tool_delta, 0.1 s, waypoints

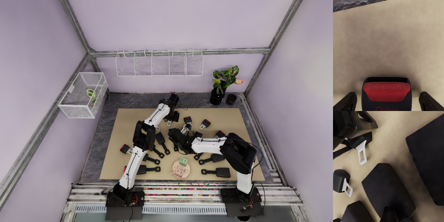R 32 870 459, -24 70 68, 70 61 -38, 0. L 6 890 613, 5 96 28, 98 1 -22, 76. Camera 912, -2 79 61, 100 2 0

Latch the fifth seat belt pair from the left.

R496519503495498499500 L500500500500500499460
